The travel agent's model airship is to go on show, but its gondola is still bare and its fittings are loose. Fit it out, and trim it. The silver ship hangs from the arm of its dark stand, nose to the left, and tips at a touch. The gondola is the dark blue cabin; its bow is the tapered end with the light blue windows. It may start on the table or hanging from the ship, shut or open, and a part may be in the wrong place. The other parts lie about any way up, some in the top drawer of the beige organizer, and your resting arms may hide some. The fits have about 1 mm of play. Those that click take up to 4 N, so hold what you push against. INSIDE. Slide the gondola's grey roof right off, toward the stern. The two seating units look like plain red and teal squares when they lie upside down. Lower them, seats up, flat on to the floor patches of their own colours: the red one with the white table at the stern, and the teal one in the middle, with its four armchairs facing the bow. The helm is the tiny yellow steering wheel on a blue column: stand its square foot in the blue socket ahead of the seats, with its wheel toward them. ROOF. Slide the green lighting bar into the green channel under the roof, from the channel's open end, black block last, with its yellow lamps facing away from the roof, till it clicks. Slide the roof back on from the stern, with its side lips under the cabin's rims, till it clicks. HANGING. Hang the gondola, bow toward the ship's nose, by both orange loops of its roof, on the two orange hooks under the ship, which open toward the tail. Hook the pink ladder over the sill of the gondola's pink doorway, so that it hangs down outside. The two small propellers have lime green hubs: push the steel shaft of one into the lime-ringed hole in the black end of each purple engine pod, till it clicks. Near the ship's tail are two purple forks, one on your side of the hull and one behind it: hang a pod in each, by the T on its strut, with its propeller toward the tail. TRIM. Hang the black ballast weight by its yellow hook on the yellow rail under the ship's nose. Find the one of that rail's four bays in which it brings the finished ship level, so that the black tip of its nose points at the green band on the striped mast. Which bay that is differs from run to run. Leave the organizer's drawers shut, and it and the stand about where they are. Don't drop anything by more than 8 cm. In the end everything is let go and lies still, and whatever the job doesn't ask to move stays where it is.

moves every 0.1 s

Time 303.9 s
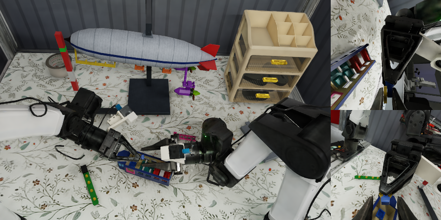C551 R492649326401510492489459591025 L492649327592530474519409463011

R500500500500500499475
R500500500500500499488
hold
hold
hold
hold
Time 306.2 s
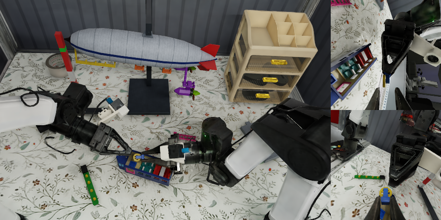C551 R492649327401510492489461592011 L486646330592532476520411459015

R499490495476498498490 L478490498511503496490
R499488494472497497490 L486491491517504495500
R499489493469496496490 L494490488522505494500
R499491491467495495490 L496489488525504493500
R499493490466495494490 L497490492527504493500
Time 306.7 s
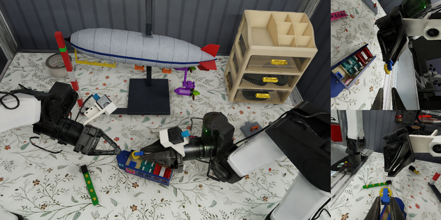C551 R491643326401509488487489599011 L480641326593531481514422439010

R499493490466495494490 L498493495527503493500
R499492490466495494490 L499493496528503493500
R499491491467495495490 L499493496528503493500
R499491491467495495490 L499492498529503493500
R499490491467494495490 L499492499529502493500
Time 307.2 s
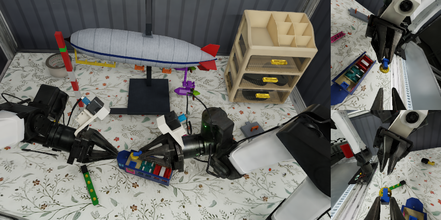C551 R491639324402508482484525596011 L479638322595529488506446416010

R500488491467494495490 L499492498529502493500
R500487491468495496490 L498491498529502494500
R500486491468495496490 L499490499530503494500
R499486491468495496490 L499491499530503494500
R499484491469495497490 L499492498529503494500
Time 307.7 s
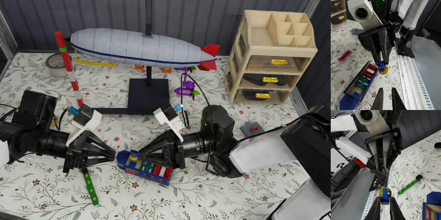C551 R491636323403505476484560578011 L479635319596526494500477403010

R499482492471495498490 L499492498529502493500
R499481492471495498490 L499490498530502493500
R499480493472495498490 L499489498530503493500
R499480493472495498490 L499488498530503493500
R499480493472496498490 L499488498530504493500
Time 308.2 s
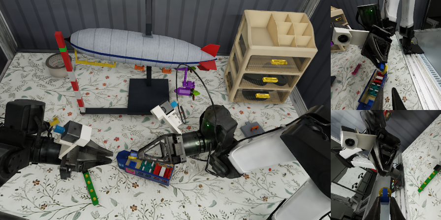C551 R490631321404499472484584552011 L478632316598520500497512401010

R499484495480496499490 L499489497527503493500
R500488496488497500490 L499488498525503493500
R500492498494498500490 L499490499522502494500
R500494499 L499492501515502496500
R500495499 L499495502510501497500
